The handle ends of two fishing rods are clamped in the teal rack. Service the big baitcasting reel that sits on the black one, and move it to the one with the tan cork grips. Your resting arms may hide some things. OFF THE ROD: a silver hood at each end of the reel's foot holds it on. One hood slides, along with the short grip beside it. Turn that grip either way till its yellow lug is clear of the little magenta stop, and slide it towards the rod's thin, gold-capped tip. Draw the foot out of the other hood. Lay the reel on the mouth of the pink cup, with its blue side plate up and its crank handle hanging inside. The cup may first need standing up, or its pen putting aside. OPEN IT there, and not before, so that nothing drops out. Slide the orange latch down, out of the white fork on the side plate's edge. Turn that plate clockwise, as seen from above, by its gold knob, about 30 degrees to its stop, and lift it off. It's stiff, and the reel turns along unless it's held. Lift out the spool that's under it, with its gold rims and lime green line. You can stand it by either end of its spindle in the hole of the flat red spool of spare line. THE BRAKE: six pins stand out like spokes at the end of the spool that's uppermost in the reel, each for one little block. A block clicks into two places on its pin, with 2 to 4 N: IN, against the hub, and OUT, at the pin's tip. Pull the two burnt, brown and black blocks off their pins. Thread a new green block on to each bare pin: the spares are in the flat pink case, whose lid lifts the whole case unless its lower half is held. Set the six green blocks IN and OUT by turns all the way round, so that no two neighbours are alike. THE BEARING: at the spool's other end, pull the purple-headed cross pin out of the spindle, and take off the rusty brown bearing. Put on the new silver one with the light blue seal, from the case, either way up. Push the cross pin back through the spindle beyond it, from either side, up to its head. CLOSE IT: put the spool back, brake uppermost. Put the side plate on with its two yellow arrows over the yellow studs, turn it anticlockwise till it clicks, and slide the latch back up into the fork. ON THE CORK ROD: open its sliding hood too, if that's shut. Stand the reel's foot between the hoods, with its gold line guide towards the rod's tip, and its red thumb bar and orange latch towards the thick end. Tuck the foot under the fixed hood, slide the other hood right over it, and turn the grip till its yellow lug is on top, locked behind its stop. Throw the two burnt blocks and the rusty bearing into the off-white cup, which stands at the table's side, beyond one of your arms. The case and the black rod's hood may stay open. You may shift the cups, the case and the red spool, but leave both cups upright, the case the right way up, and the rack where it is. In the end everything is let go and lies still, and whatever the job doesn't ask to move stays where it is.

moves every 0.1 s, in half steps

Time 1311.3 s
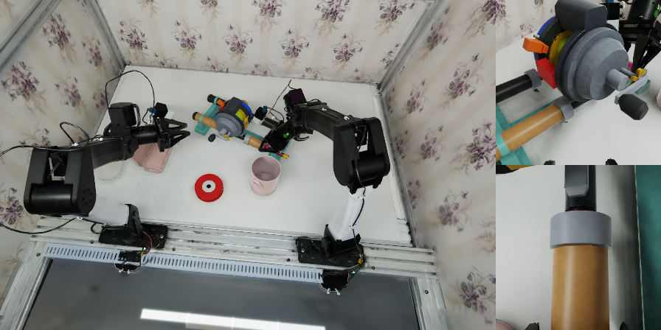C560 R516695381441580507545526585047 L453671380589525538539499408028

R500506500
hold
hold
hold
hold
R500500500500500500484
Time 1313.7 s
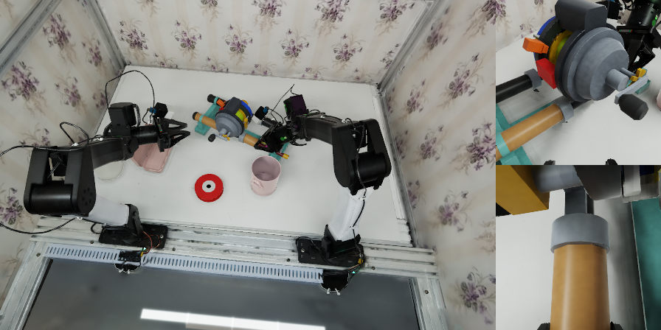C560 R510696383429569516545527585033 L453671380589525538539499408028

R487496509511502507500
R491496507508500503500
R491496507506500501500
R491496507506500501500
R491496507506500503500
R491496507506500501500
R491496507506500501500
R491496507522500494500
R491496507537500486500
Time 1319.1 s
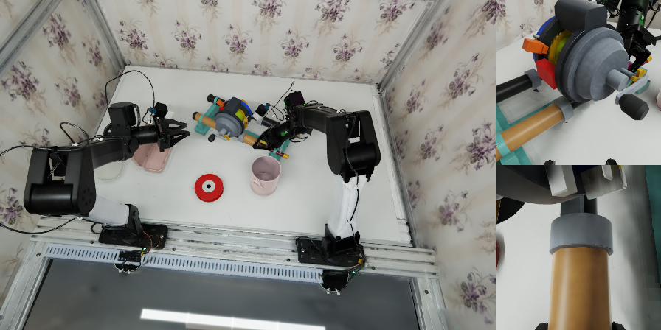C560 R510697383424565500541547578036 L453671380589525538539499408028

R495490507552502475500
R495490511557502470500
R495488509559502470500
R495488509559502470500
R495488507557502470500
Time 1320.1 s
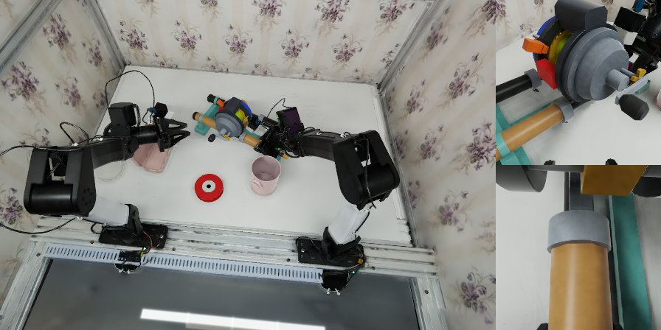C560 R511697384444572540548489587034 L453671380589525538539499408028

R492486501521496488500
R490484499519496490500
R490484499519496490500
R490484499519496490500
R490486501515494493500
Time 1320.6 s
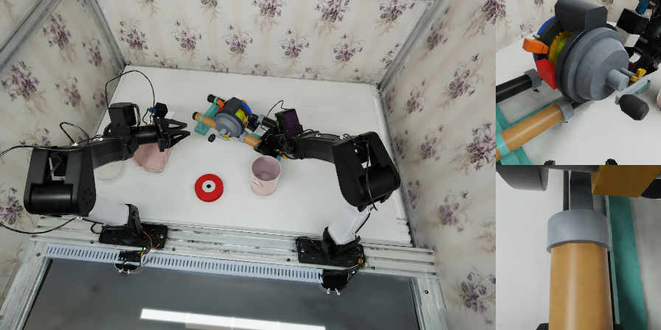C560 R511697384447572544548483586035 L453671380589525538539499408028

R492486501512494495500
R492486501508494499500
R492486501506494499500
R492486501504496502500
R492486501504496504500
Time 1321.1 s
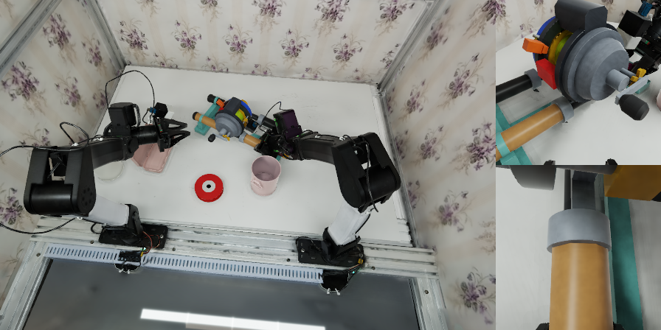C560 R511697384449573546547480586035 L453671380589525538539499408028

R492486501504496504500
R496488500497496510509
R500488500490496517500
R500488500490496517514
R498488498488498517511
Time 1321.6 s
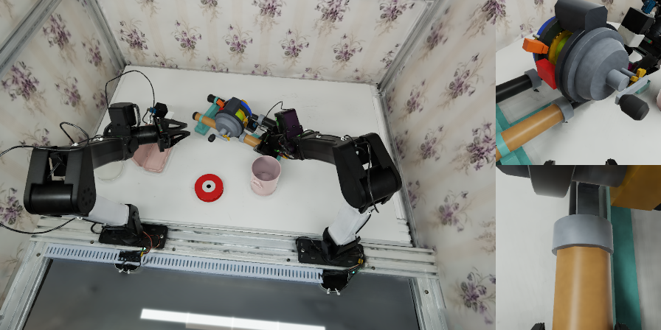C560 R510696383445571545544479587043 L453671380589525538539499408028

R498494500487502515505
R504508502485506511500
R508514503485508507500
R510514503485508507500
R508514503486508505500
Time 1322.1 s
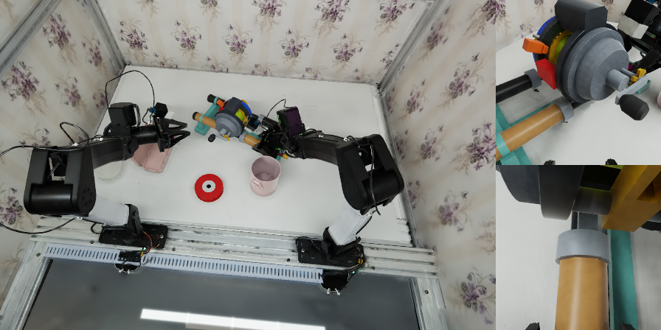C560 R510693384442569544544481588046 L453671380589525538539499408028

R506516501486508503500
R507502493484504506500
R515484487485502507500
R519468490477500514500
R519456492470498519500
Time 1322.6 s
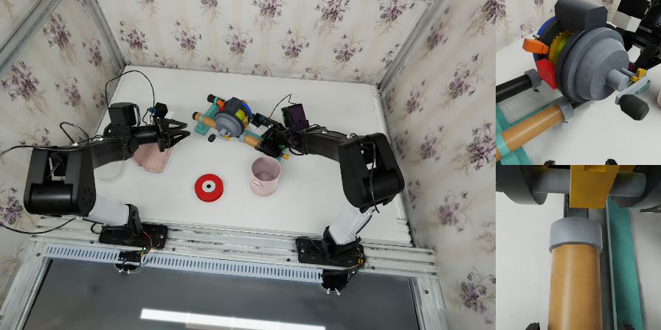C560 R513692384440570538547494588046 L453671380589525538539499408028

R514458499460498524500
R510474495450496527500
R507500487440494528500
R508516479432492527500
R508514477434492526500
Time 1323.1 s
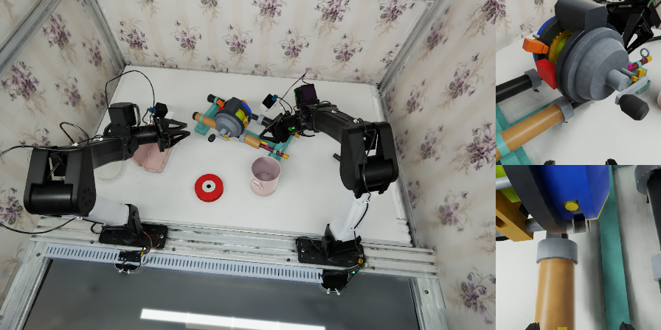C560 R516686390428567520547525585046 L453671380589525538539499408028

R506504477438492526500
R501502472456492520500
R497502466471492513500
R495502464485492507500
R494502474490494503500
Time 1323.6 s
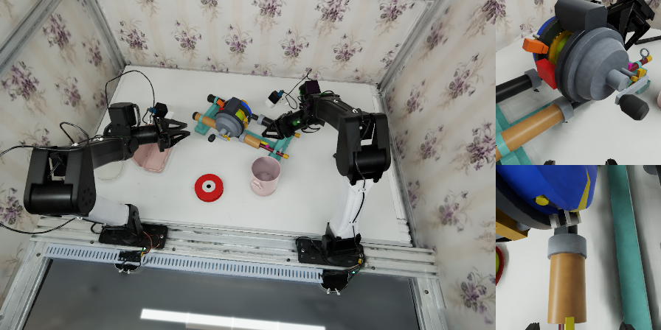C560 R517686389422562506543547577046 L453671380589525538539499408028

R494502482496494502500
R497504486
R497504488
R497504492
R497504494
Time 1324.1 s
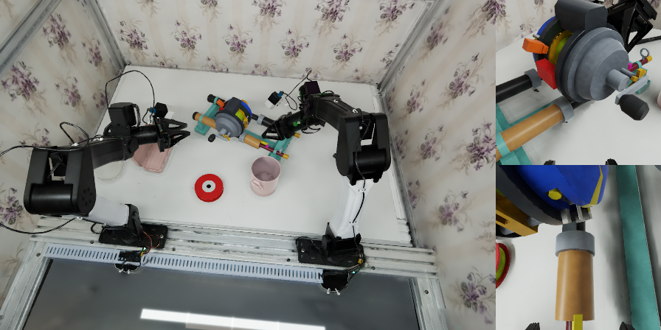C560 R517686388421561504541548578046 L453671380589525538539499408028

R498504496
R498504496
R498504496
R498504496
R500504496
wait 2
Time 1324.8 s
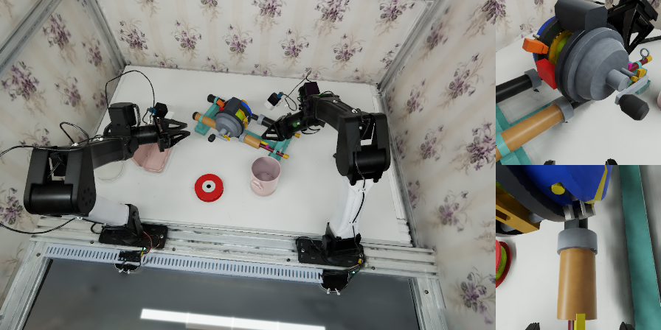C560 R517686387421561503541548578046 L453671380589525538539499408028

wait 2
R490508501488496497500
R482516500476490496500
R478522498470488497500
R479522490468488497500
R484518479472490499500
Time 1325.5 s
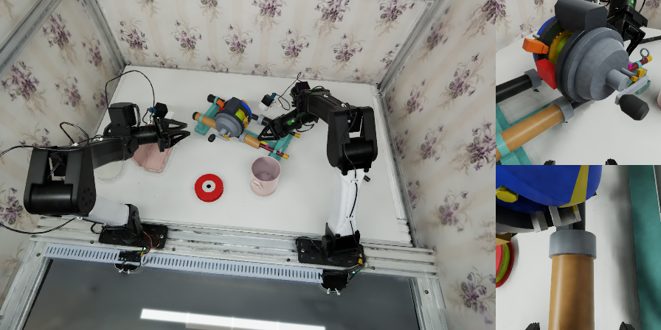C560 R513691388423562490538558572046 L453671380589525538539499408028

R486512481478492500500
R486510481486496501500
R487510485490498501500
R485510487492498503500
R485516487490500503500
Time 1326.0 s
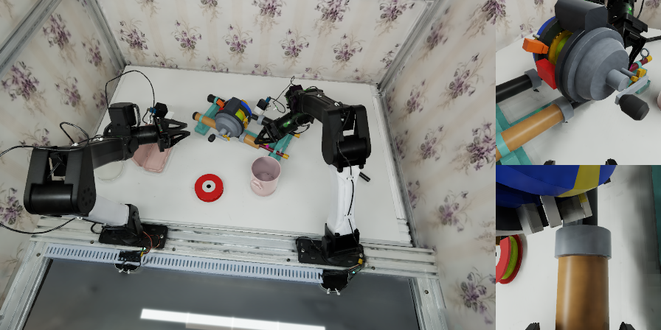C560 R511694385423561483535563569046 L453671380589525538539499408028

R489516493492500501500
R496512496494502501500
R498504502
hold
hold
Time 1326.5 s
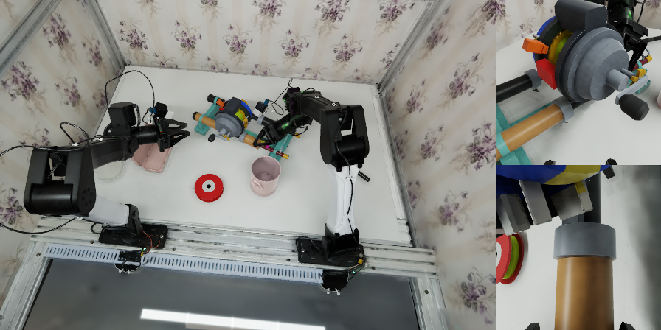C560 R510695384423561481534565568046 L453671380589525538539499408028

hold
hold
R502504504496502500489
R507504505496502500489
R507502505498502500488
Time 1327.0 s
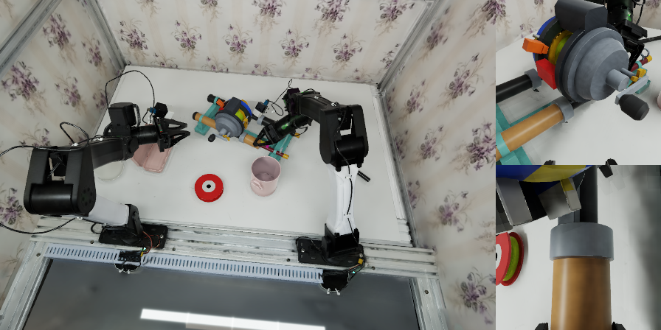C560 R509696384422560481535566567035 L453671380589525538539499408028

R507498505500500500493
R506498503
R507498505
R507498505
R504498504500500500506
R504498504
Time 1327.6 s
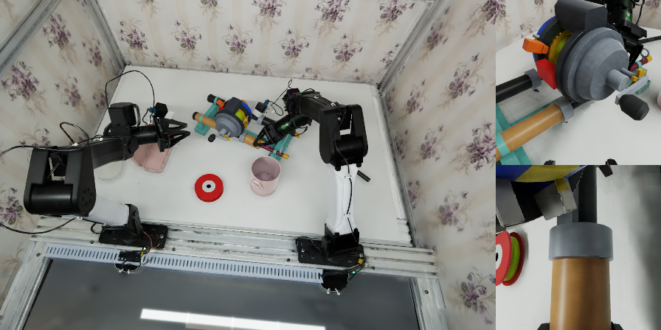C560 R509696384422560480535567566033 L453671380589525538539499408028

R500498504498502504500
R499498506499502506500
R493498507499502506500
R487498507499502506500
R485496507501504508500
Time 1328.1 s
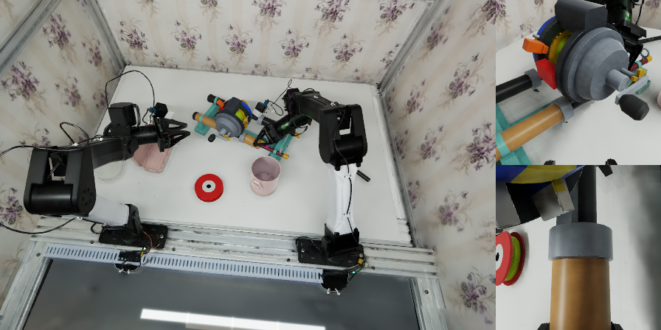C560 R509696384422560480535567565033 L453671380589525538539499408028

R483496510501504508500
R487496511501506508500
R487498509501504508500
R487498509501504508500
R487496509501504508500
R487496509501504508500
R487496509501504508500
R489498509501504508500
R493498507503504506500
R495498507
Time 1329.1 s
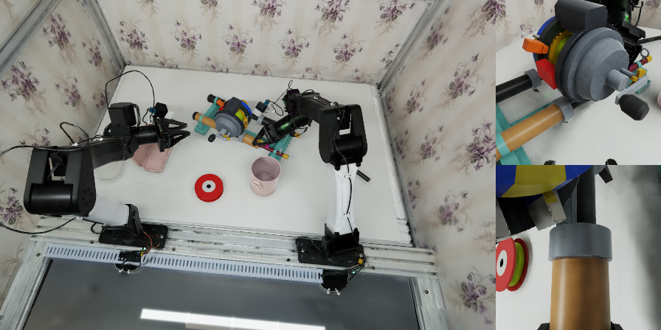C560 R508696384420556481534570563033 L453671380589525538539499408028

R495498507
R495498507506498497500
R495498507506498497500
R495498507520502496500
R495496507532506495500
R495496507543508492500
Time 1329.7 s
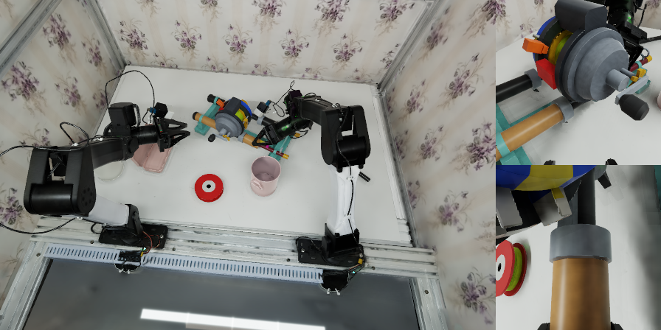C560 R508696384418556487535567566033 L453671380589525538539499408028

R495496509547510489500
R495496509555508485500
R495496507558506478500
R497496506560506472500
R498494504559504468500
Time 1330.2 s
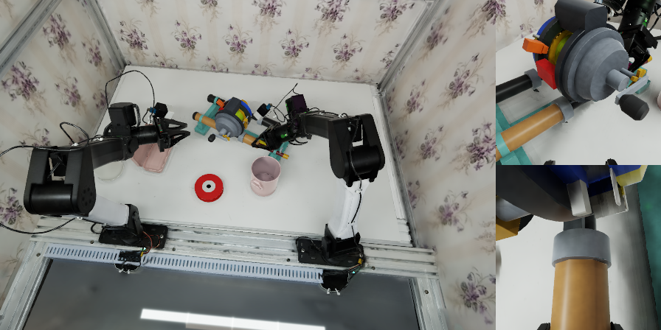C560 R508696385421561509542542581033 L453671380589525538539499408028

R498494502559502466500
R500496500557502464500
R500494500557500464500
R500494498555500465500
R500494498540500472500
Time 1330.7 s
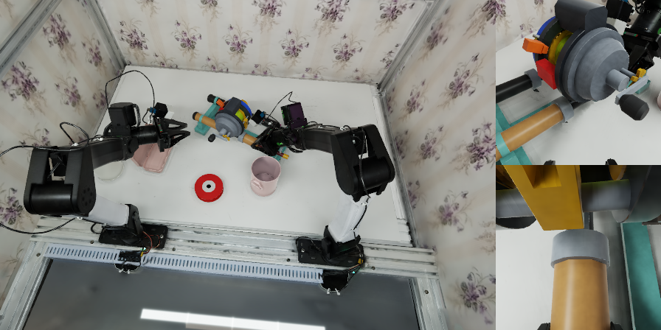C560 R508696385431566531547507588033 L453671380589525538539499408028

R500494498524500480500
R500496498513500485500
R500496498509500487500
R500494498509500487500
R500494498509500487500
R500494498509500487500
R500496496509500487500
R502496496507500489500
R502496496507500491500
R502496496507500491514
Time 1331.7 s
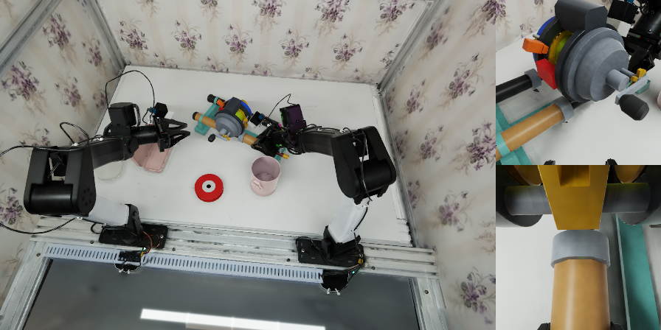C560 R508696385433566534547502588035 L453671380589525538539499408028

R502496496507498491514
R504496498507500491509
R510496501507502491500
R510496503507502491500
R509492505507502491500
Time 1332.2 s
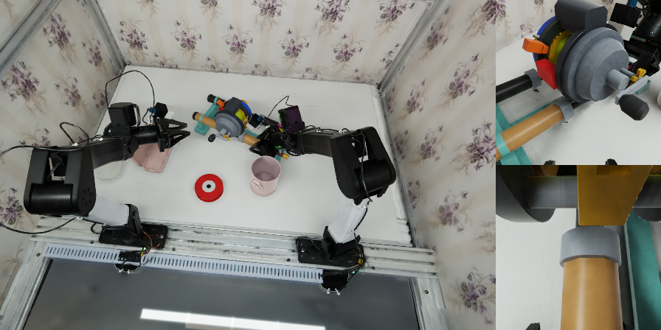C560 R508696384434567534546501589046 L453671380589525538539499408028

R507490505505502493500
R506494503
R514482499
R520466494
R525446492
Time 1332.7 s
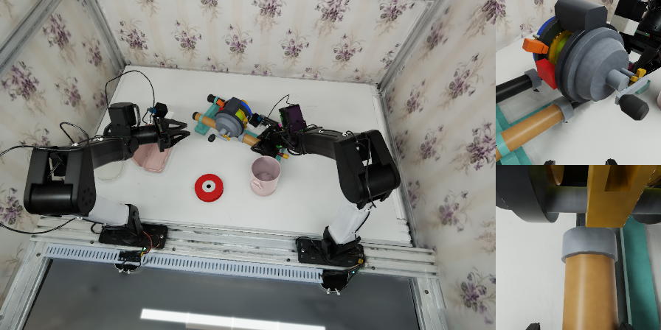C560 R509693383436568535546497589046 L453671380589525538539499408028

R527434491498502500500
R535418489
R538408482
R536414478494500501500
R530428475492498501500
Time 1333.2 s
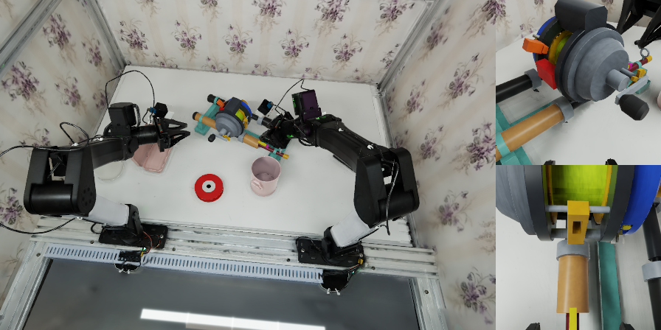C560 R516675382437567539548493588046 L453671380589525538539499408028

R518464476490496503500
R510492481488496503500
R503504488488498503500
R499502494492498505500
R500498498494498505500
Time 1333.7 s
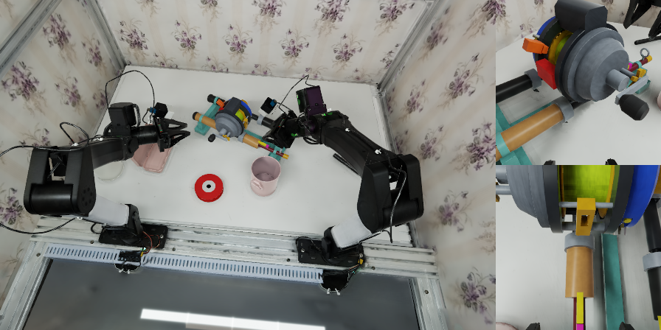C560 R517673379438569536547496588046 L453671380589525538539499408028

R498496502497498506500
R498496502
R498498504
hold
R498504502
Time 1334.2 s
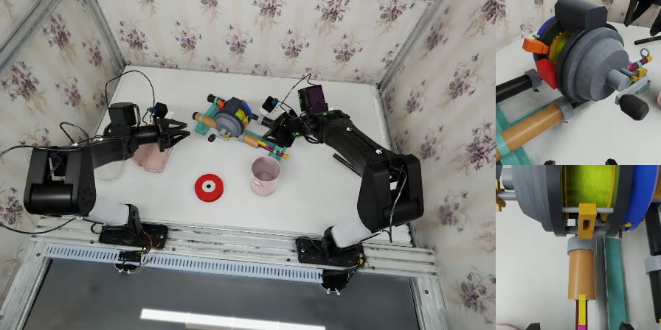C560 R517672379436568535546498589046 L453671380589525538539499408028

R500504502
R500504502
hold
hold
hold
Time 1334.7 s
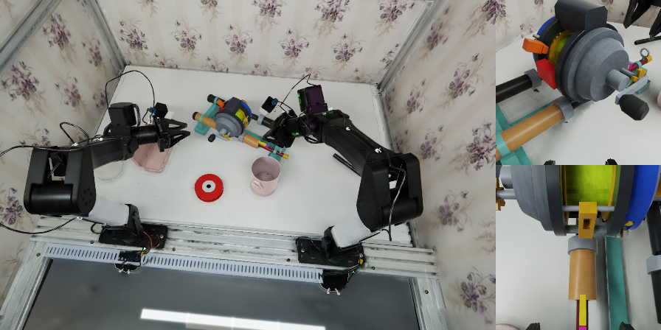C560 R517672379435568535546498589046 L453671380589525538539499408028

hold
hold
hold
hold
hold
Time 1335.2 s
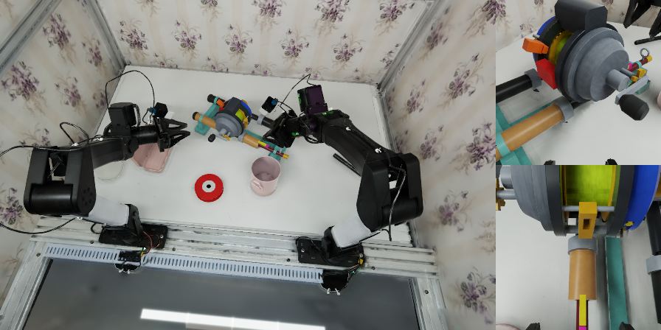C560 R517672379435568535546498589046 L453671380589525538539499408028

hold
hold
hold
hold
hold
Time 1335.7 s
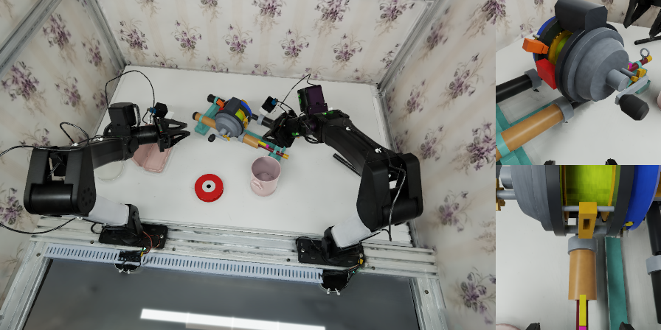C560 R517672379435568535546498589046 L453671380589525538539499408028

done
